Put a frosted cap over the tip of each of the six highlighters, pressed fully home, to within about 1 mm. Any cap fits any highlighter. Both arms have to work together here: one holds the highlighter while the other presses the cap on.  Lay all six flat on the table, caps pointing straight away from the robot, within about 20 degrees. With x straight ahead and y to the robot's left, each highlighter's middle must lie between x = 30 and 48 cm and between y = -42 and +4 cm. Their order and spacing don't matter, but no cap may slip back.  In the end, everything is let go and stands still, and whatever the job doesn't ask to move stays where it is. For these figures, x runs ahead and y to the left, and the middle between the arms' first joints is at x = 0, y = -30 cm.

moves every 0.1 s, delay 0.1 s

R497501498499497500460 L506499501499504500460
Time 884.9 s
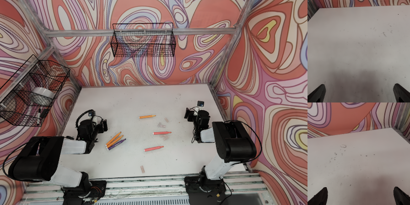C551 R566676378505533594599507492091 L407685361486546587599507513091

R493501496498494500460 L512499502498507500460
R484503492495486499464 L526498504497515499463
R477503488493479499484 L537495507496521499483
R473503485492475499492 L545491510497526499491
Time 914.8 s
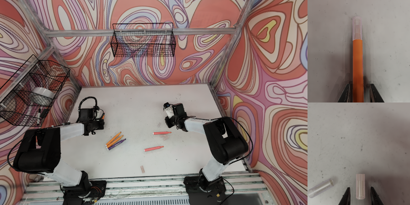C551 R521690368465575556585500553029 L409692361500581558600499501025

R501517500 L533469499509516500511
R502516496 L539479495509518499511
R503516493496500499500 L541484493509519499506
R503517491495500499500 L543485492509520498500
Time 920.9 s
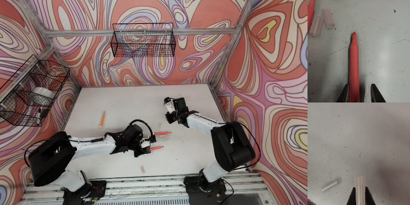C551 R521678368465575556585500553014 L493693315561578508519495402028

L511509510504499495500
L507505506503499497500
L504502504503499498500
L503501503
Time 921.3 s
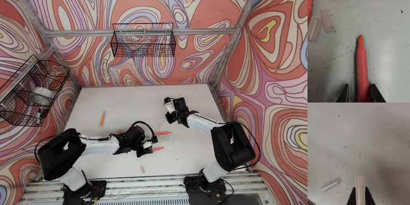C551 R521678368465575556585500553014 L495695317564576511520497402028

L502502502
L501503501
L501503501
L500503501
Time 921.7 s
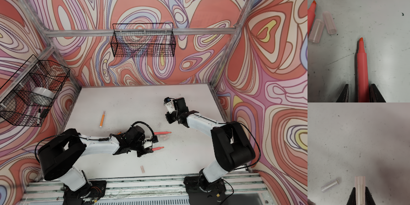C551 R521678368465575556585500553014 L495695317564576512520498402028

R497501499501496498490 L500502501500500500493
R494501498502492496490 L500500500500500500493
R490500497505485493490 L500500500500500500475
R486500496507480491490 L500500500500500500478
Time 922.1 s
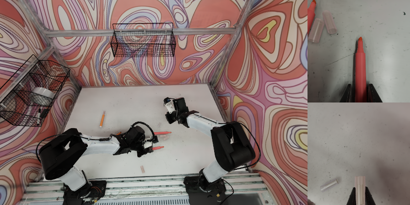C551 R521678368465575556582496556014 L496695318564576512521499402014

R481500494508476490490 L500500500500500500487
R479500494509474490490 L500500500500500500487
R479501494510473490490 L500500499500500500487
R479501494511473491490
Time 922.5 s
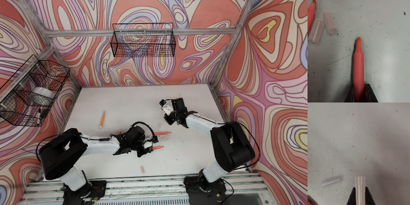C551 R517678367460574554567483572014 L496695318564576513521499402014

R478502494512473492490 L500486499
R478504493512472492490 L500472500
R478504493512472493490 L497461502
R478504493512472493490 L497451506500499499490
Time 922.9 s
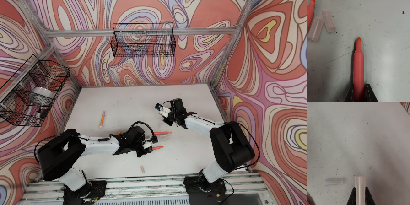C551 R512677366453571553546468583014 L495692317563576512521498402013

R478506492512473494490 L485462514501496499490
R479507491511474495490 L471478518499493500490
R482507492509478497490 L467491518498493501490
R483505493508481498490 L464496515498493501490
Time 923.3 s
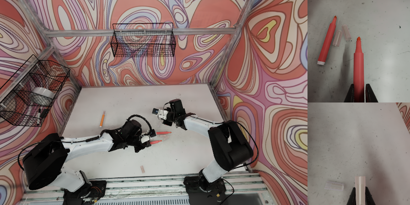C551 R508677365445567550524455586014 L489683323563575518529499404013

R484505493507482499490 L464496512499495500490
R484505493507482499490 L460494515500494499490
R486506493505485500490 L470493512500496499490
R486507492505484500490 L473491515500496499490
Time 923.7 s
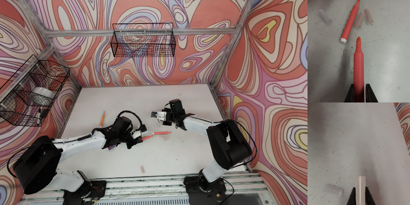C551 R505676364439564547510447584014 L477684329560576524539499408013

R485507492506483500490 L474491518500496499490
R484507491506482500490 L472490523500494498490
R484507491507481501490 L479483528501494498490
R485506491507481501490 L491479528502496498490
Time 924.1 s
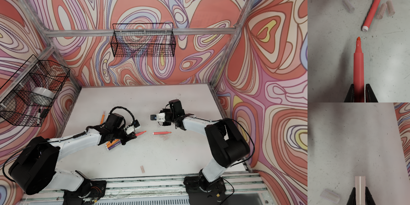C551 R502677363434561544500441581014 L469685335557577527546498411013

R486506492506483501490 L499476527502497498490
R488506492505485501490 L500481524501497498490
R486505492506482502490 L499489513
R485504492508479503490 L498493506
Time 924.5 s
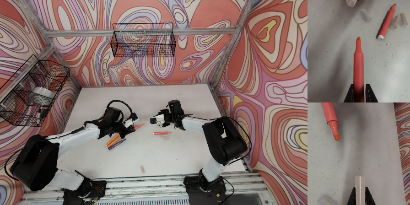C551 R499677362427557537487434574014 L468679343557576533550500414013

R486504493506482503490 L499494502
R487500495507483504490 L500493503
R487496497507484505490 L500493503
R487496498508483505490 L500493504
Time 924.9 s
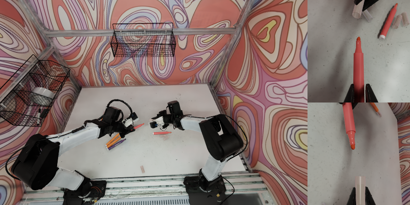C551 R495678359420553529476429567014 L468680343556576532550499414014

R489497499506486504490 L500494503
R490498498506486504490 L500496502
R490499497506485505490 L501498499
R492499498504488504490
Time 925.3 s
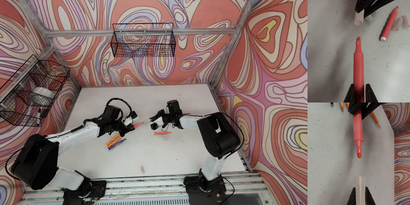C551 R493678358416549522470424557014 L467678344557576532551498414014

R495500499501492503490
R497499499499495503490
R498500500498497502490
R499502500497498502490
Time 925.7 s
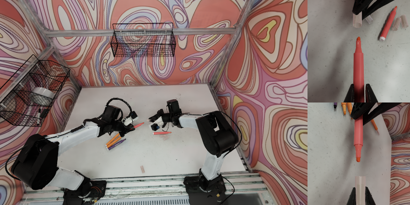C551 R492677358414547519469421553014 L468678344557576532550498414014

R499502500497499501490
R499503500497499501490
R499502499
R500502499
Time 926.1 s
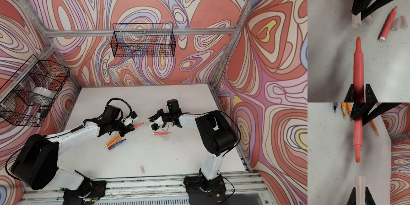C551 R491677358413546517469421553014 L468678344557576532550498414014

R501502499
R501501499
hold
hold
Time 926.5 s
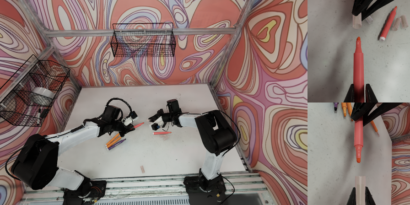C551 R491678358413546516469422554014 L468678344557576532550498414014

hold
hold
R497500499
R495500498
R492500496
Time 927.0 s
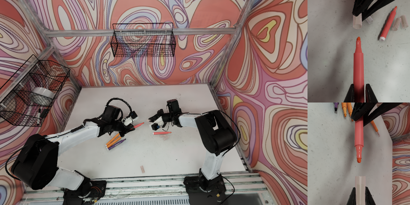C551 R491678358413546516469423555014 L468678344557576532550498414014

R490500496
R487500494
R486500494
R488501495
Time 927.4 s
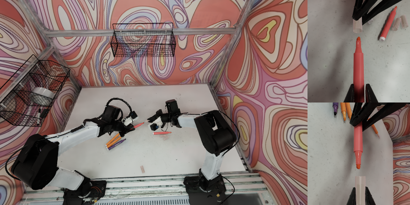C551 R489678357413546515469423556014 L467678344557576532551498414014

R487500494
R484500492503501500490
R484500492503501500490
R484500492503501500490
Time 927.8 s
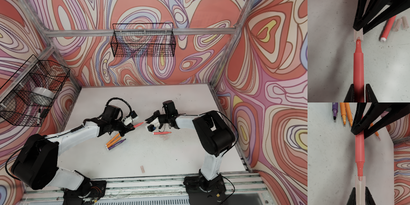C551 R485678355413546515469423556014 L467678344557575532551498414014

R484500492
R481500489
R479499488
R480499488
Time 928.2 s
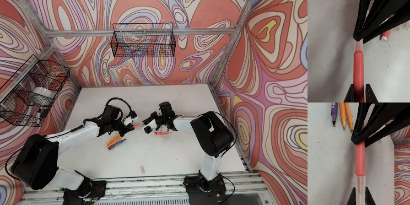C551 R482678353414548516469424556014 L467678344556576532551499414014

R481498489 L502499500
R479497488504499501490 L503498501
R478496488504498502490 L505497501
R478496487504498502490 L506497502
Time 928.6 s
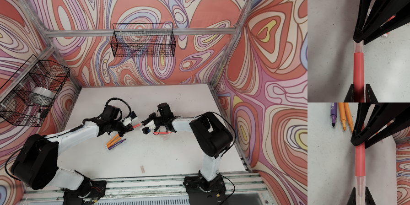C551 R480679352415549517469425558014 L465679344555577531551499414013

R477495486504497502490 L506496502
R475493485505497503490 L507495502501500497490
R474492484505496503490 L508494503502500496490
R475492485505495504490 L510494504502501496490
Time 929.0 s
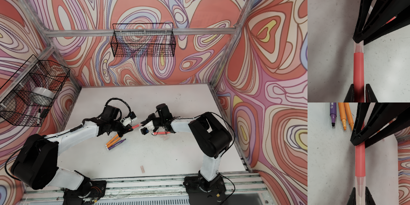C551 R479680352416551519469426560014 L464680343554578530551498414013

R476490485506494504490 L511493504503501496490
R477489485506494505490 L512492505503501495490
R478489486506494505490 L512492505503501495490
R478489485506493505490 L513492505503501495490
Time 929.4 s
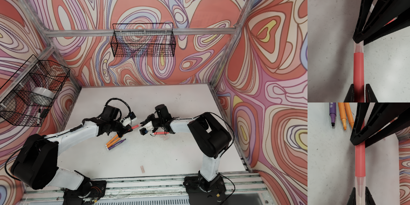C551 R478681352417551520469426560014 L464680343553579530552498414013

R478488485506493505490 L513491505504501495490
R478488485506493505490 L513491505504501495490
R479489485506493505490 L513491505503501495490
R479489485505493505490 L513491505503501495490
R492489492505493505490 L513491505503501495490
R505489499505493505490 L513491505503501495490
R509489501505493505490 L513491505503501495490
R510490501505493504518 L511492504503501495490
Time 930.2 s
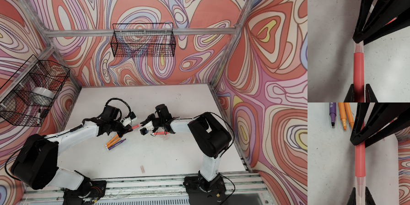C551 R479680352416550519469425558014 L465680343554578531553497415014

R510491501504495504518 L508493504503502496490
R510491499503496503515 L506495503503503497490
R509491497503497502500
R514488493503497501500 L486509503499494503490
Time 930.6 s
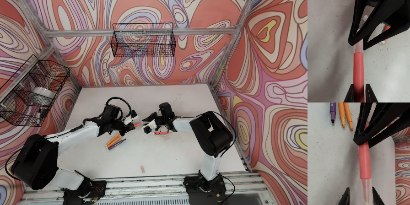C551 R482679353414547517470424557030 L468677345559574532550498414014

R521484491503498500500 L476513508499487503490
R518487486501502499506 L464517513498480503490
R511493481499505497506 L453522516497473504490
R504499483499505497500 L460517512498477503490
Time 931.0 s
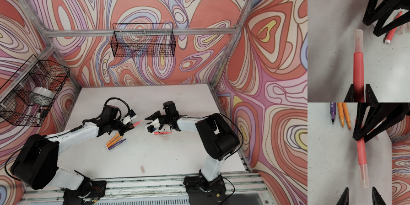C551 R487675352413546519471423557036 L463680348555574538559497419014

R501503481496512495500 L460515513499476503490
R500503478494518494500 L458515515499474503490
R501501482496516495500 L462513512498478503490
R502499485496520496500 L458511513498476503490
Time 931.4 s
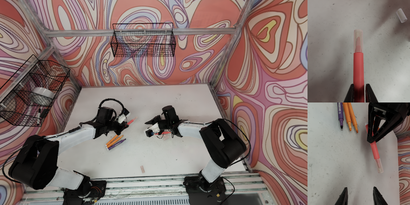C551 R486676343418552522472429565036 L453682352546574549574498433014

R504501486494524495500 L455508513498474503490
R504504479492528495500 L448509515497469503490
R503501477491529495500 L445509515497467503490
R507503480490532495500 L444508515497466502490
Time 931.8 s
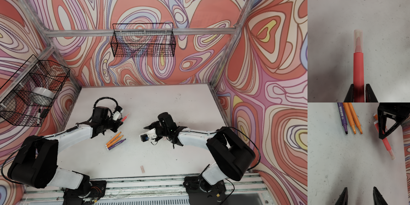C551 R485676336425558532482436574036 L443682358534574558587498451014

R510505481489533495500 L443508515497466502490
R512508480489533496500 L443513515497466502490
R514508480489533496500 L444518515497467503490
R515506489493527497500 L457517510497474503490
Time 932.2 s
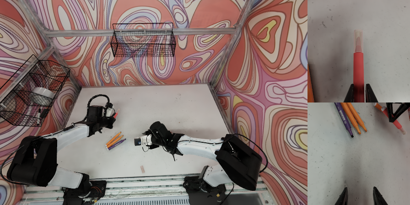C551 R483678327438566541498446584036 L429683363517574565597497478014

R514504489493527498500 L461522509497476503490
R511501487493528499500 L462524510499477502490
R507498480492529501500 L468528508498481502490
R504494479492530502500 L475527503498486503490
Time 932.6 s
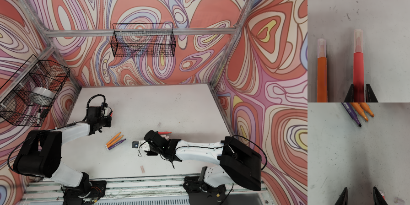C551 R485681319450574545514456589036 L421690367506576565600497495014

R506495481492531503500 L483521499499490503490
R507497481492532503500 L486518496499492503490
R509502480492532502500 L486517493498493503490
R509504479492532502500 L487516491497494503490
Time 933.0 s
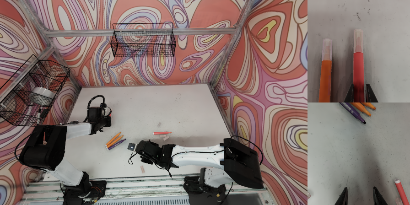C551 R484681310460579547537468587036 L420692369504574567600497498014

R509502479492532503500 L487514490496494503490
R509499479493531504500 L487514489495494503490
R508497479493531505500 L487515488495494503490
R508497478494530506500 L487515488495494503490
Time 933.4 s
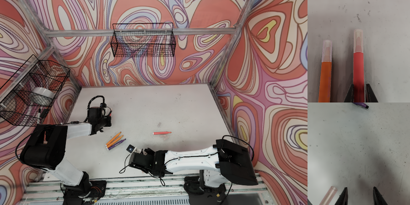C551 R484682302469584546557478579036 L420692369504573568600497498014

R508498478495530506500 L488514490495495503490
R508498479495529506500 L491509493496496502490
R507497488498523505500 L494505496498498502490
R507496491500520505500 L498503497
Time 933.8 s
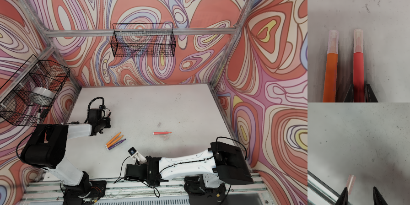C551 R484682292477587543578491562036 L417695367499575566600499503014

R506496492501518504500 L500503497
R504496490501516504500 L500502498
R502495493502513504500 L501502498
R503498497503511503500 L501502498
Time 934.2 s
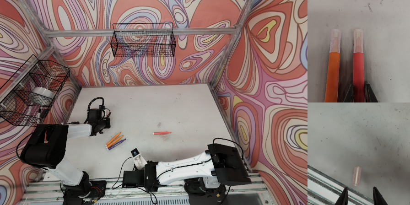C551 R484682288479589541587497550036 L417695367498575566600500504014

R503500499504509502500 L501502498
R503502499504507502500 L501502498
R502502498504506502500 L501502498
R502502499505505502500 L501502498
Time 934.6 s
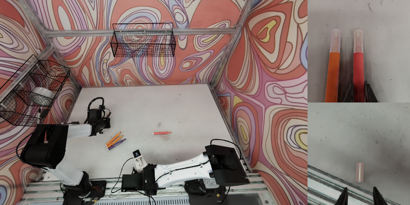C551 R484683286480589541591500542036 L417695367498575566600500504014

R502501501505504501500 L501502498
R503500503506502500500 L501502498
R503498505506501500500 L500502498
R502498505506500500500 L500502498
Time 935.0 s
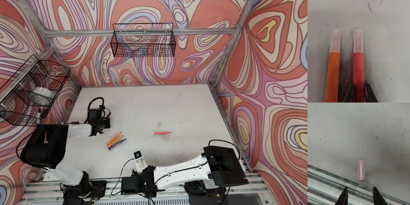C551 R484684285481589541592502539036 L417695367498575566600500504014

R502498505506499499500 L500502498
R503498505506499499500 L501502498
R503498505506499499500 L500502498
R503498505505499499500 L500502498
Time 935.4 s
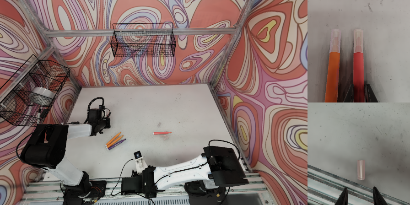C551 R484684285481588543592501539036 L417695367498575566600500504014

R503500504503500499500 L500502498
R503501502 L500502498
R502501501 L500502498
L500501498
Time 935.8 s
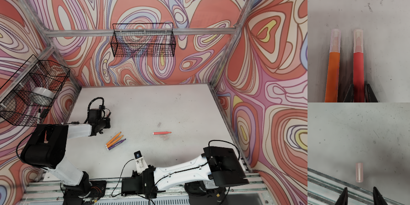C551 R485684286481587546592500539036 L417695367498575566600500504014

L500501498
L501501498
L500501498
L500501498
L500501498
L500501498
L500501498
L500501498
hold
R498506503500500500492 L500501499499500499514
R496512507500499500492 L500500499500500499512
R494520509500499500495 L500486500500500500510
R492524511 L498473500
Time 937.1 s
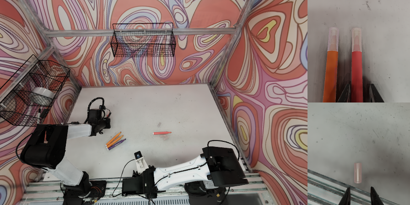C551 R485686287482587546592498540029 L418695366499576564600499502025

R492526508 L510464499501505500500
R492525505 L523455504504511499500
R492517502 L523456513508510499500
R492509501 L533462514510515498511
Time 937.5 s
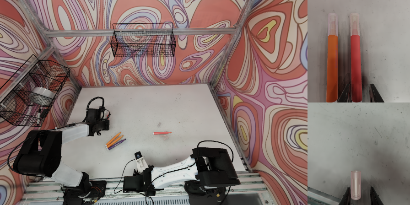C551 R485694289483587546591496540028 L419692360501582557600500498025

R493503501499500503500 L540471512511519498511
R495501501 L536473513511517497506
R497502501 L541472513513519497500
R498502501 L543472512513521496500
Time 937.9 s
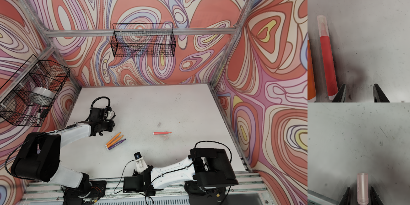C551 R484695289481587546591498541028 L428690357511583555598499482035

R499502501 L539473513513518496500
L542474511512520496500
L545474510512521496500
L540474512512518495500
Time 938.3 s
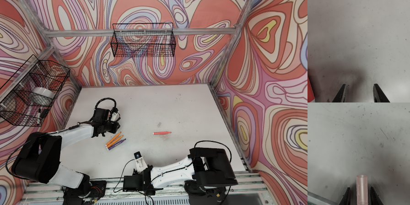C551 R483695289481587546591499540028 L440690354523583551592498461035

L544473512512519495500
L547473513512521494500
L543473515512518494500
R500500500500500500493 L547474514512520494500
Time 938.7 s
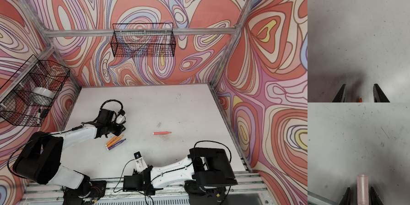C551 R483695289481587546591499541028 L450689351534583545583497444035

R500500500500500500493 L549476512511521494500
L545476513511519494500
R500500500500500500479 L548476512511520493500
R500500500500500500479 L550476511510521493500
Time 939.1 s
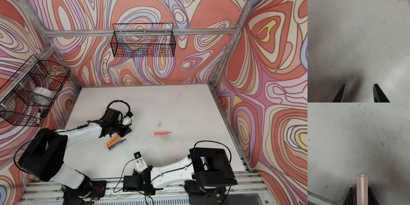C551 R483695289481587546591499541014 L460689348543582538571496430035

R500500500500500500488 L546476512510518493500
R500500500500500500488 L549476510510520492500
R500500500500500500488 L551477508510522492500
L546478510509519492500
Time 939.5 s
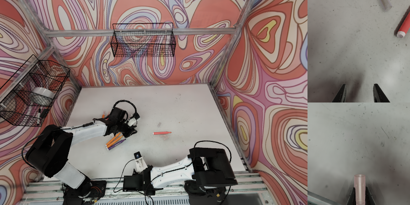C551 R483695289481587546591499541014 L470689346550582528556495417035

L550478508509520492500
L552478506509522492500
L548479507509519492500
R500488500 L550479505508520491500
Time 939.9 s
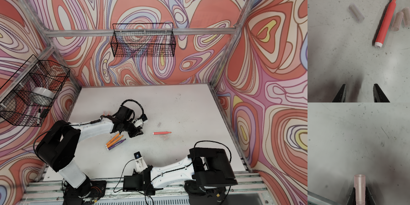C551 R483695289481587546591499541014 L482688344556581518538494408035

R500478500 L548480504507520492500
R499472500 L547480506507519492500
R496465500 L544480505507517491500
R496465500500499502490 L538482505507515491500
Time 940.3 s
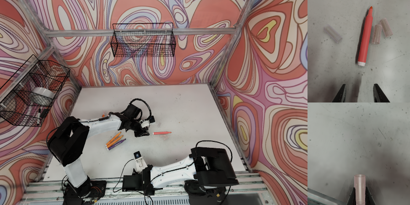C551 R483691289482587546591498541014 L491688342559580507522493403035

R498469500 L535483506507513492500
R500473500 L533482507507511492500
R500476500500499500490 L530482508507509492500
R499479500501496499490 L525482510507506491500
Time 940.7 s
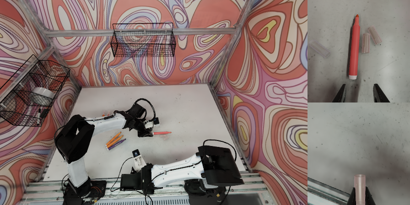C551 R483686289482587545591497541014 L496688340560580502513493401035

R498481500502493499490 L522483512506504491500
R498484500503487496490 L520483513506503491500
R497485500505482494490 L520483514506503492500
R496486500506478493490 L520482515507502492500
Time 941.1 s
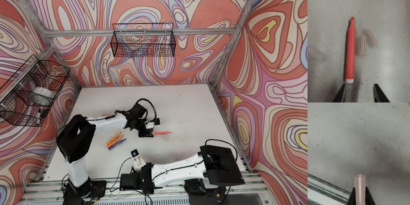C551 R484685289483587545586491550014 L497688339560580499509492401035

R496486500508475493490 L520481515507502491500
R496486500509474493490 L517484512507502492500
R498488501510474493490 L513488509505501494500
R497489502512474493490 L509493507504501496500
